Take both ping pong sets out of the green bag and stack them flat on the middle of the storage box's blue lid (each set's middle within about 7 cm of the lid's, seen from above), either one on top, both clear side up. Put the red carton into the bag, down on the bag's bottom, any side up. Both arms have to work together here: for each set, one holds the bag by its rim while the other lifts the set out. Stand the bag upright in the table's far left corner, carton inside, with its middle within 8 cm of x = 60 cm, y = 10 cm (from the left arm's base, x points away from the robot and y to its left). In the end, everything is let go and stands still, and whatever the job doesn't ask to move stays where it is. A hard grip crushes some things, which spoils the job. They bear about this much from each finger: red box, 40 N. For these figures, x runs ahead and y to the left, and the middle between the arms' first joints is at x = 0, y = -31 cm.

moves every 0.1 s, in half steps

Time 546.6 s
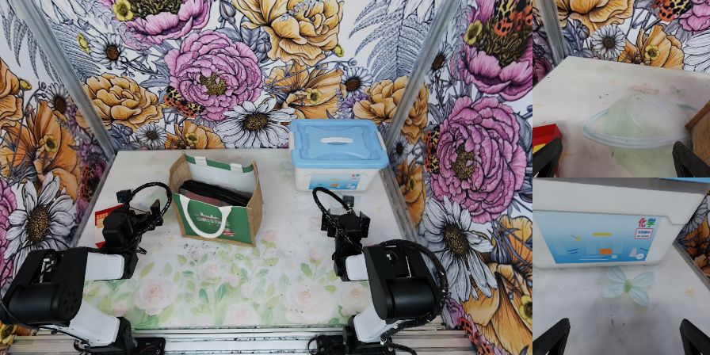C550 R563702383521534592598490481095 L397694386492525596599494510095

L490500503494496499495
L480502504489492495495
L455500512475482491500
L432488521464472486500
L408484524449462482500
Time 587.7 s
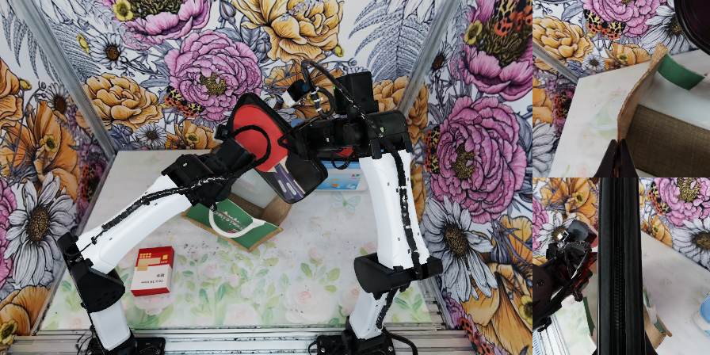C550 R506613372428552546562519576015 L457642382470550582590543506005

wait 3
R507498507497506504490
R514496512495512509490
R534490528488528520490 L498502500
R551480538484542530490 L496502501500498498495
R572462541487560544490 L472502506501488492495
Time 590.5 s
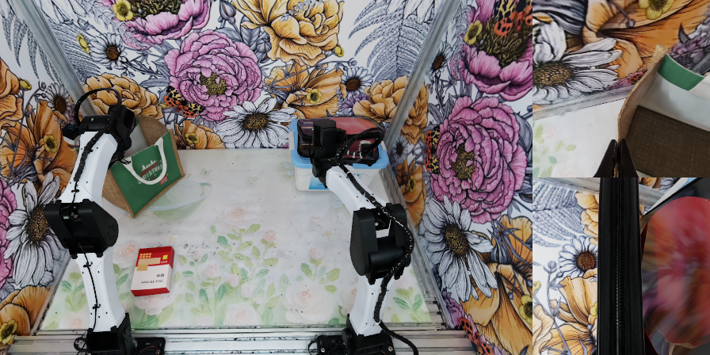C550 R559657427549526583501595470015 L365664397427567514524506597005

R519518490510518499490 L503514492511494491495
R515514490508516497490 L502502486507498493495
R515510490503514496490 L504496485505500493495
R515504490501514494490 L504492485503500494495
R513502490499512494490 L504492485501500494495
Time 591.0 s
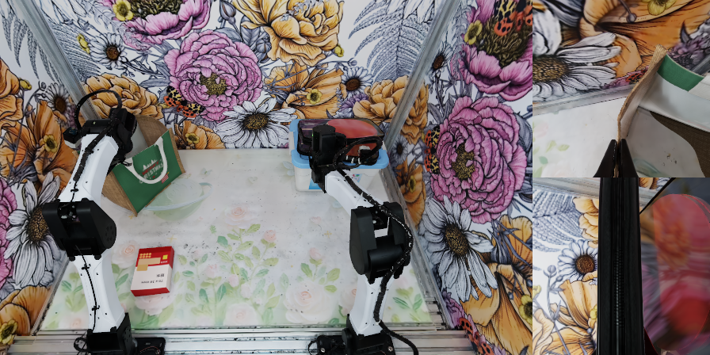C550 R560660427551523583499597474016 L365666398427567515523503597005

R513500490499512494490 L504492485501500494495
R513500488499512494490 L504492485501500494495
R513500488497512494490 L504494485501500494495
R513500488497512494490 L504494487501500494495
R511500491497510494490 L505494489501500494495
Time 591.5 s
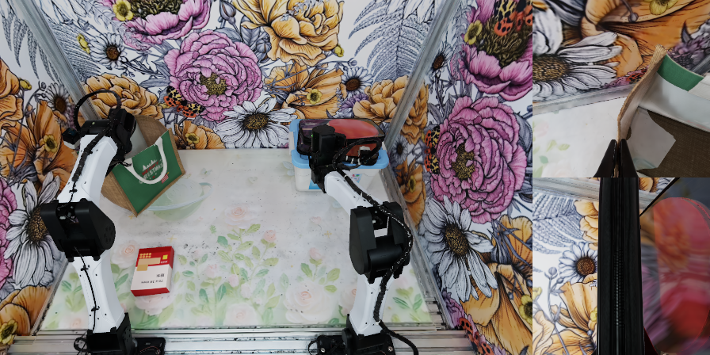C550 R560660426553522582499597475016 L364666397428567515523502597005

R509500493497508494490 L505494493
R507500495498506496490 L505494495
R504500498 L504494498
L502496500
L502496500
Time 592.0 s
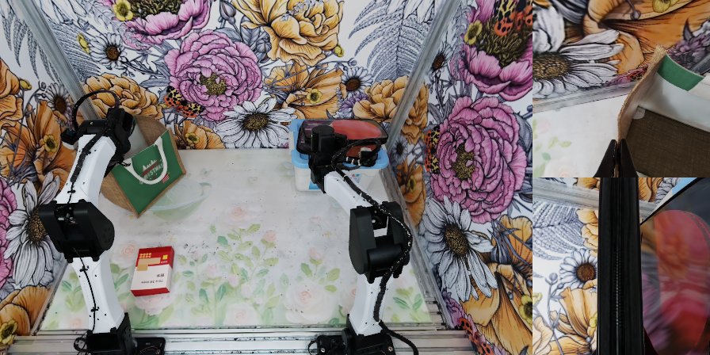C550 R562660425556521580500597474016 L365665396429569515523502597005

L502496502
L502496502
L500496502
L500496502
L500496502
L500496502
L500496502
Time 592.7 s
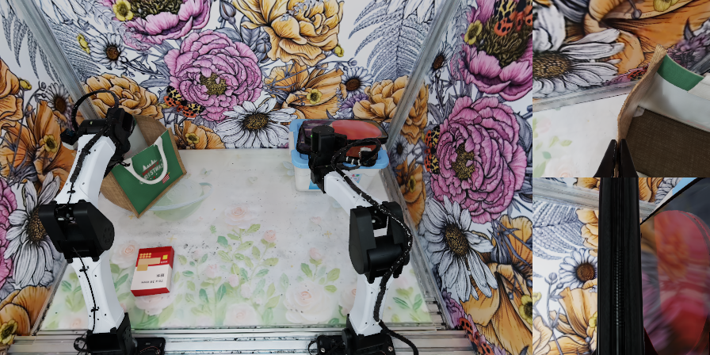C550 R562660425556521580500597474016 L365665396429569515522501597005

hold
hold
hold
hold
R498502502498498500533 L498498502500500502527
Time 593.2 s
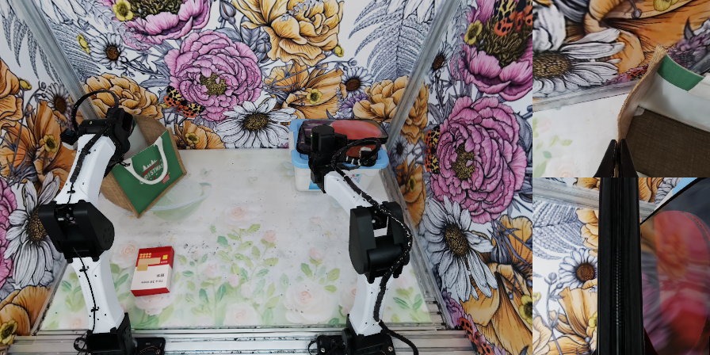C550 R562660425556522580500596474019 L365665396430569515523501597008

R498502502496498501533 L498498502500500502527
R497506506488498500526 L500494500501500504521
R497516508482498500500 L500492500501500508500
R499522506476498501500 L506472497502500518500
R500530500472498502500 L507452495506500530500
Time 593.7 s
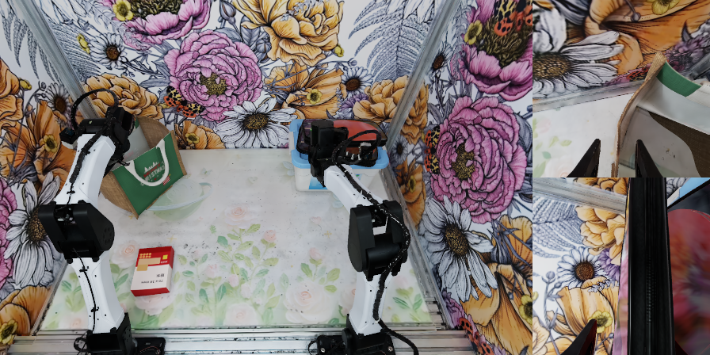C550 R561658427556526579501595468048 L366663396428568516523501597031

R499532480474498501500 L513434476504508532500
R501532462476500503500 L515424456504516532500
R496526440482498502500 L512440420498536514500
R492510422486496502500 L513454400496554499500
R467496413490484499500 L524496390492572483500
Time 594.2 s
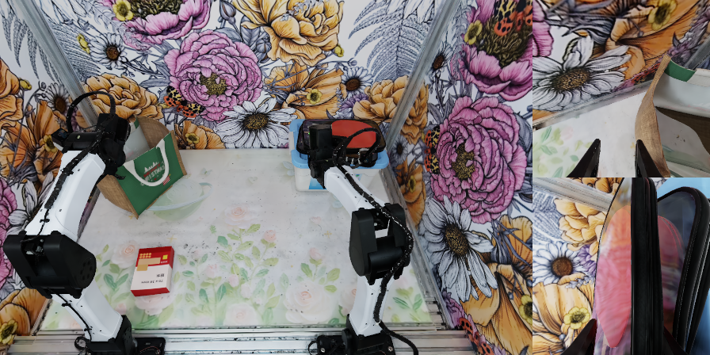C550 R560663420555536576503590456048 L370652379429563530540501591031

R445480416492476499500 L534532399492582471500
R409494419485458496500 L546582416484588466500
R381516422479446493500 L558610434479592464500
R367550420470436490500 L568630447475594465500
R361568419466432488500 L572636449475594465500
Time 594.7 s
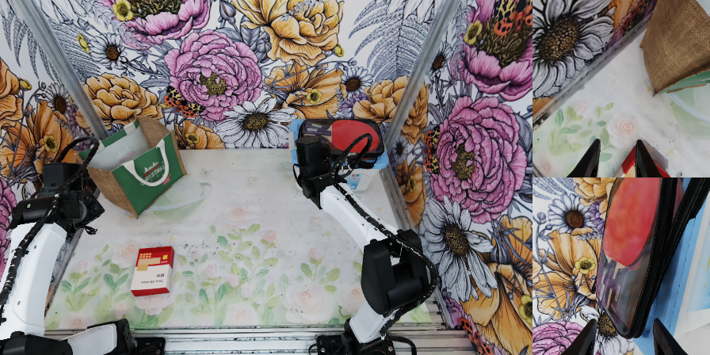C550 R539659406531538587518588455048 L376666353464580547576496565031

R362576415466432488500 L576634446480594468500
R364576410468432490500 L578632444484594470500
R365576406469432492500 L574622448491588475500
R367576404469432494500 L569612455495584478500
R369576404469434496500 L555586475502570486500
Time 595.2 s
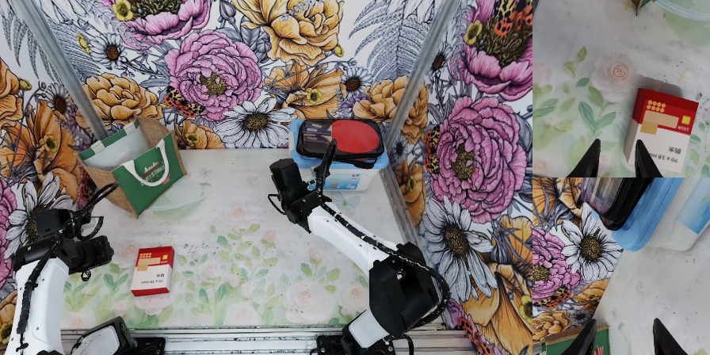C550 R510669391495550586541580456048 L387691338501590543595486527031

R369576402469434496500 L543564489507556491500
R369576402467434496500 L527536505509538495500
R369576402467436496500 L515520510510524497500
R369580402465436494500 L508510513508516499500
R365584404465436494500 L505512511506510499500
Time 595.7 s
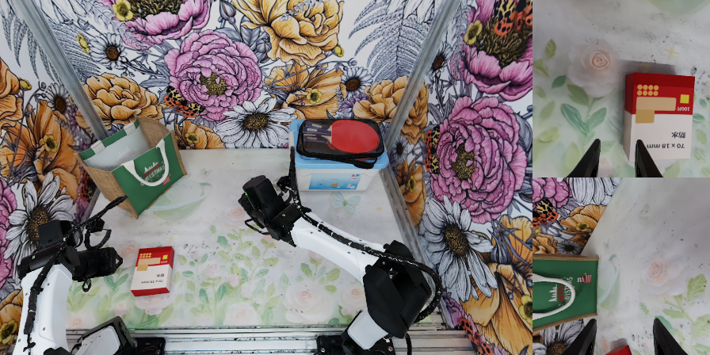C550 R482678375462561569558574466048 L391695336510589544598484510031

R363576406467434494500 L505514509504508498500
R365568406467432494500 L505514507504506498500
R367566404469430494500 L505512505501504496500
R369568402471430494500 L501508504
R374576395473426493500 L499504504
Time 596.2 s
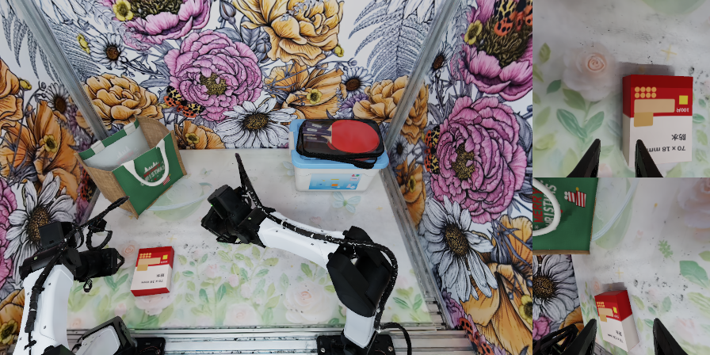C550 R453687360439570538570570484048 L391696337513588545598482507031

R380580392475424493500
R396580396477428495500
R409576403479432497500
R440564421484446498500
R464552438486458498500
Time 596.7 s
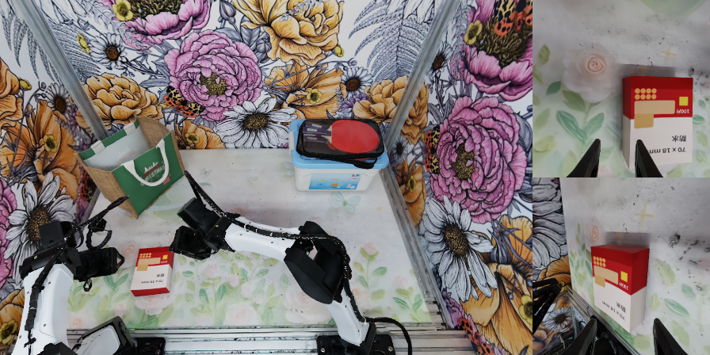C550 R432698345431572506572569507048 L391697337513588546598482507031

R490536457490474497500
R500524472490484497500
R505522479491492495500
R508522483491494495500
R508524485491496493500
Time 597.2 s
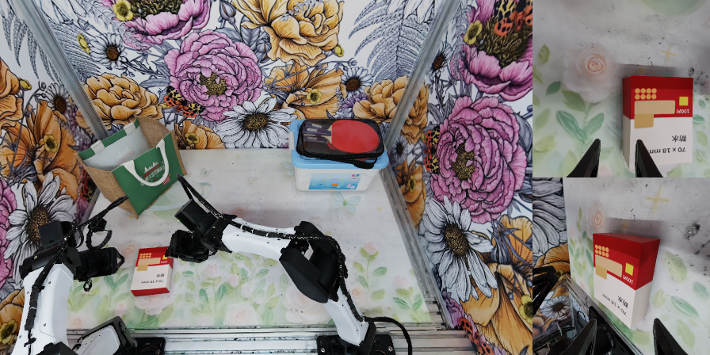C550 R430699342429571500570570512048 L391697337513588546598482507031

R510526483491496493500
R510524485491498493500
R509520489493498495500
R507514493496498497500
R505512495
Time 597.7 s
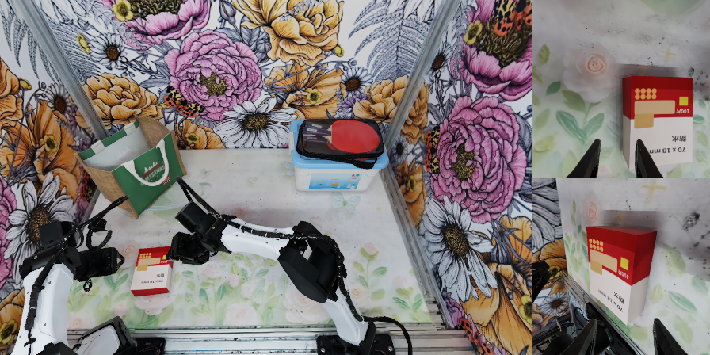C550 R431701341431572497571569511048 L391697337513588546598482507031

R506510497
R504508499
R504506499
R502504502
hold
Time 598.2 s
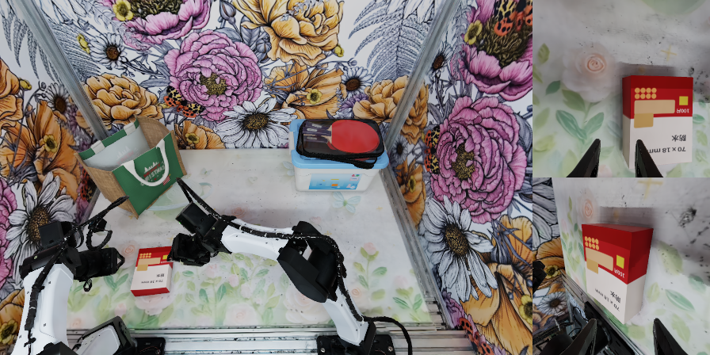C550 R431702340431573496572569510048 L391697337513588545598482507031

hold
hold
R498506500500502498460 L502508500498502500469
R494510501500502498460 L502514500496502501469
R488522502498500496471 L506530499492504497486
R482530500497500494493 L506540503490508497500
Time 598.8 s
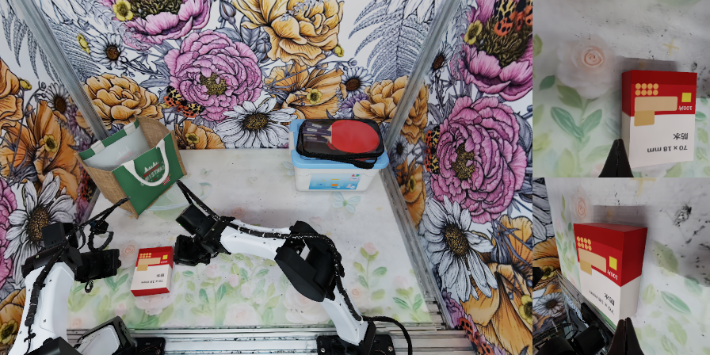C550 R431705340433574495574567509000 L392700336515590541598480508000

R478534501497500494500 L505550505488508498500
R476528501498500496500 L505552509488510498500
R478526503500500498500 L503552512490512499500
R480526504500500498500 L500552514492514499500
R474520505 L506544513494512501500
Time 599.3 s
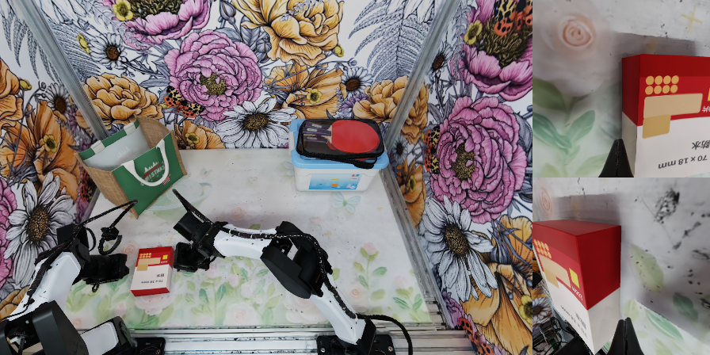C550 R430716339438578491578563508000 L394712335523593529596474507000

R467512506502498502500 L512536515496512502500
R454498504505498507500 L522518515501510504500
R446486503505496509500 L528508515502506504500
R452480502505496509500 L526502513
R458478503505498509500 L519500510
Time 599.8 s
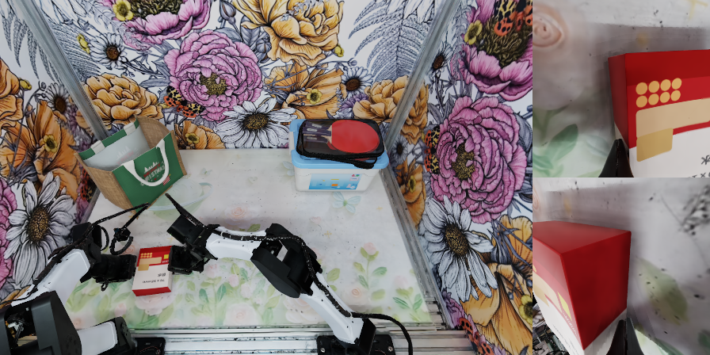C550 R425720339439578490578562509000 L398716336523594525597476502000

R468478504505498509500 L515498508
R470478502505498509500 L515496506
R470478502505498509500 L513496506
R470478502505498511500 L513496504
R470478502505498511500 L515494504
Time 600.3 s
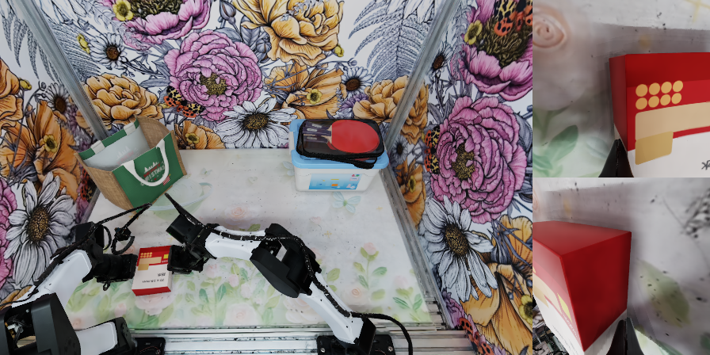C550 R425720339439579490578562509000 L398716337521594525597478503000

R472478502505498511500 L515494504
R472478502505498511500 L515496504
R474478501505498509500 L514496502503502494500
R476478499505498509500 L514498500501502494500
R478478499505498509500 L516498498501502494500
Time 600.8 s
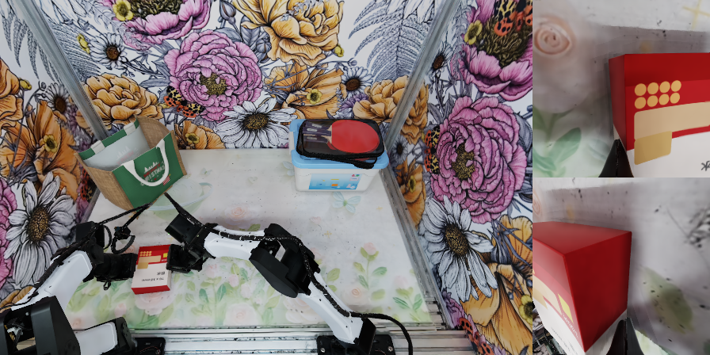C550 R424720340439579491578562509000 L397716338519594527598480504000

R479478497503498510500 L518500496499502492500
R479478497503498510500 L516500496499502492500
R479478497503498510500 L516500496499504492500
R481478496503498510500 L518496496499504492500
R481478496503498510500 L520492497499502492500
R485480496503498510500 L524480497501502492500
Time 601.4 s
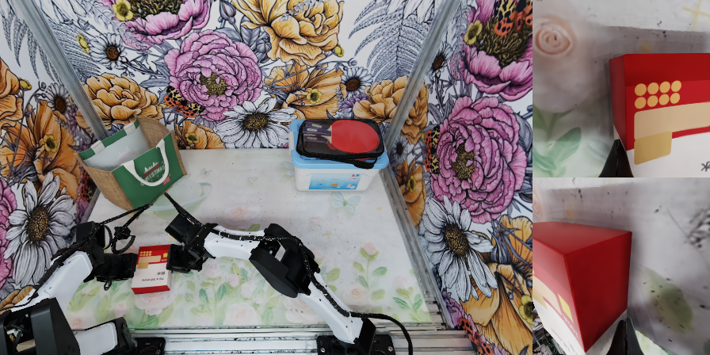C550 R424720340439579491578562509000 L398715338518594528598481504000

R487478496503498510500 L528470496501502494500
R496480497503500508500 L534458500501500494500
R502480498501500508500 L538450499501500494500
R510482497501500506500 L542446501501498494500
R518482498499502504500 L546446498501498494500
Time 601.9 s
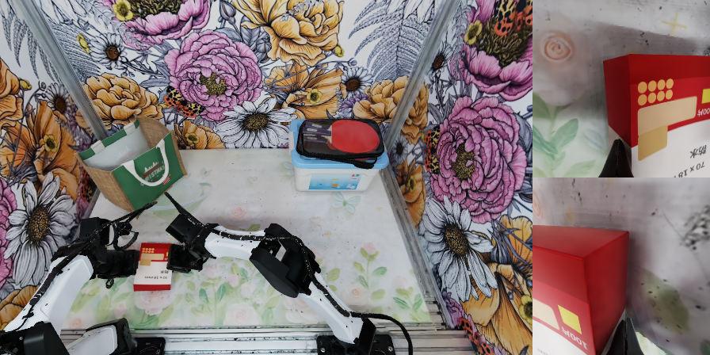C550 R424720341439579492578562509000 L401708338513594531599485504000

R526484497 L550450498499496494500
R532484498496502501500 L552454497499496494500
R532484498 L550460498499494496500
R530486496496502499500 L548462498499494496500
R528490496 L550466500499494494500
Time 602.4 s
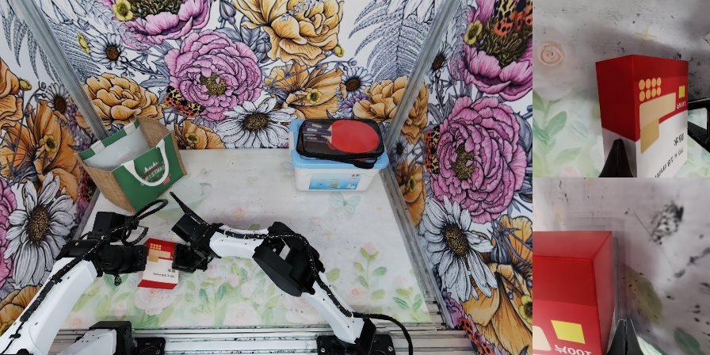C550 R428721341439579491578562508000 L407701339507594534599490505000

R526492497498504496500 L552470499499494494500
R524496497498504496500 L556476499499496492500
R524500497498504496500 L560480498499496490500
R524502497495504495500 L564486498498498486500
R524506497495504495500 L568492497496500484500
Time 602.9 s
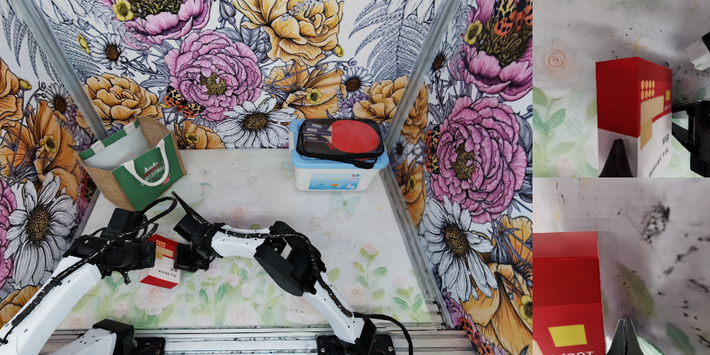C550 R429721341439579491578562508000 L412696340499592539600497509000

R524506495495504495500 L564498496496502480500
R522506495497504494500 L562504494493504479500
R522506495497504494500 L550510494491504479500
R524506495497504494500 L539512493490504481500
R522506495497504494500 L529514492488504485500
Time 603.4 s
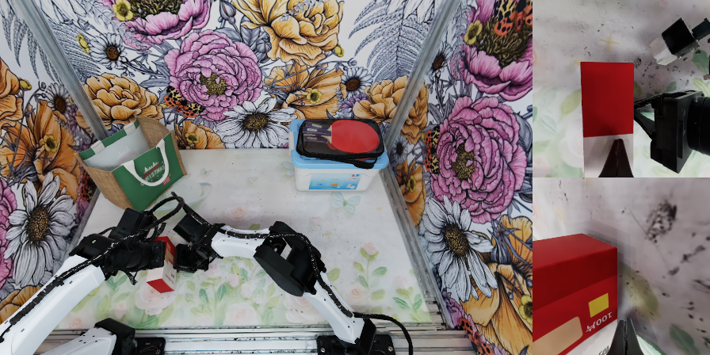C550 R428721341438578491577563508000 L422695339510592537599487506000

R526508497495506493500 L504506499
R530506500495506491500 L490502503
R530506500495506489500 L484502504501496508500
R526506499495504489500 L485502506501496508500
R520506497495502491500 L486502504501496506500
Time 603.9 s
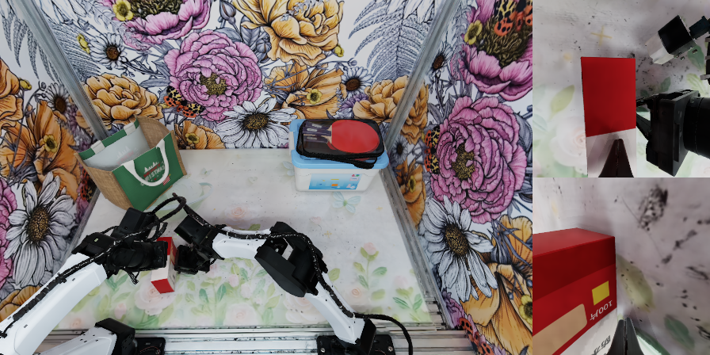C550 R430721339439578491578562507000 L423696339512593535599485506000

R514506500497502494500 L488500503501496506500
R510506503 L490500503501498506500
R506506503 L490500503
R504506503 L492500503
R502504504 L494498503
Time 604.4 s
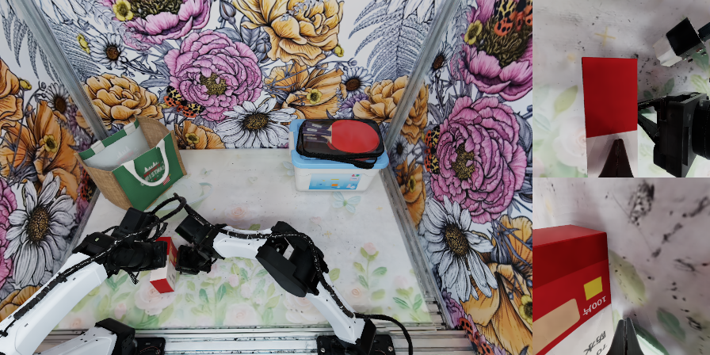C550 R431721339440579490579561506000 L422696339510593535599487507000

R502504504 L496498502
R502504504
R502504502
R502504502
R502504502
R502504502
R502504502
R502504502
R502504502
R502504502
R502504502
R502504502
R506502503 L504500501
R512500502500502498500 L508498503
R529496504499504496500 L516498502
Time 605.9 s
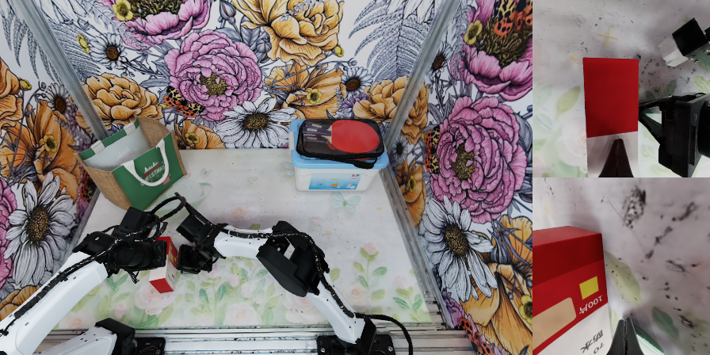C550 R432721340440579490579561505000 L421696339508593535599488507000

R539492503498506496500 L525498503
R547488502498506496500 L523490503
R546484500498506498500 L520482501
R532480498 L516470502
R520480496 L514458500503500494500
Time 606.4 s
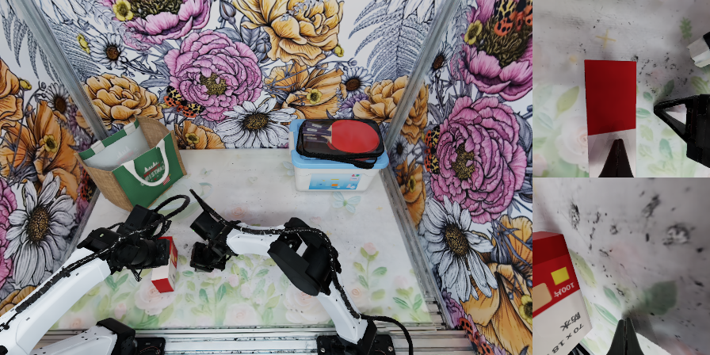C550 R443721342443582492582557499000 L423694340507593535599490507000

R501478494 L514462500503500494500
R491478493503498506500 L512472497
R485478494503496506500 L511484495
R485478494503496506500 L511490495
R485478494503496508500 L514490498
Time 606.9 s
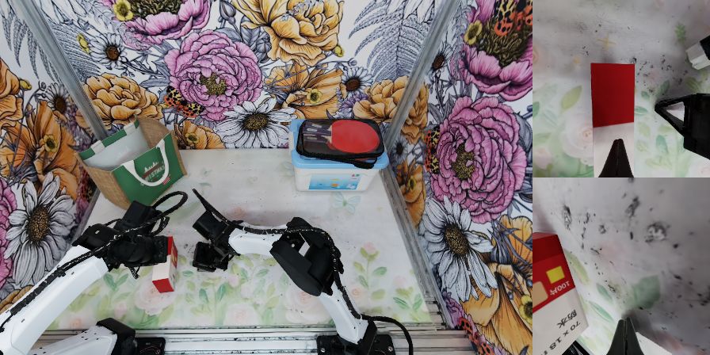C550 R444721342444582492583556499000 L423691340506594535599491508000

R485478494503496506500 L514488500
R485478494503496508500 L514488500501502494500
R483478496503496508500 L514488502503502494500
R484480498503496508500 L514492500
R484480500503496508500 L510496499
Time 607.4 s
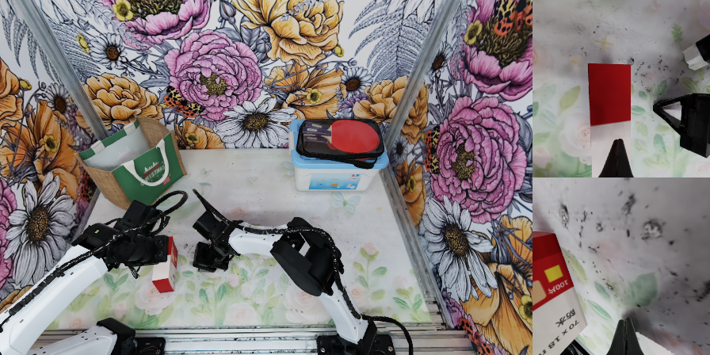C550 R445721341445583492583556499000 L424690340507593535599490507000

R484480500503498508500 L508498499
R484482502503498508500 L506498501
R486484504503498508500 L504498501
R489490505503498506500 L502498502
R491492505
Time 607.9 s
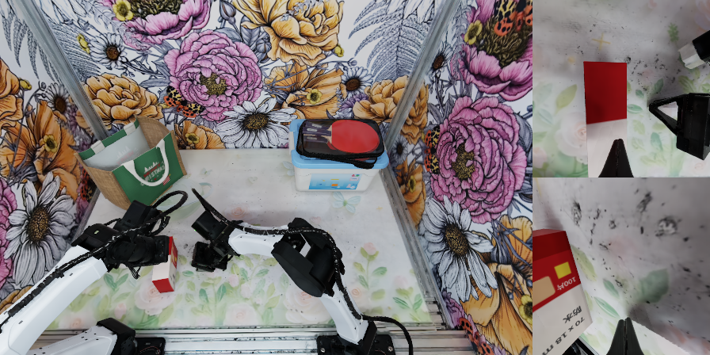C550 R443719341443582493582557500000 L425690339509593535599488507000

R492494503
R496496501
hold
hold
hold
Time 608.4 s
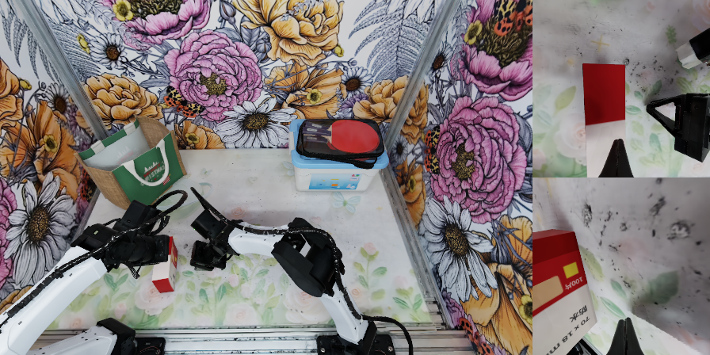C550 R443718341442581493581558501000 L425689340509593536599487507000

hold
R504496501 L498502500501498504540
R508488501 L496502502503498506540
R518468502500498502500 L493502505507496509540
R527452503 L487502508512494513540
R536440501500496502500 L483504510514492516539
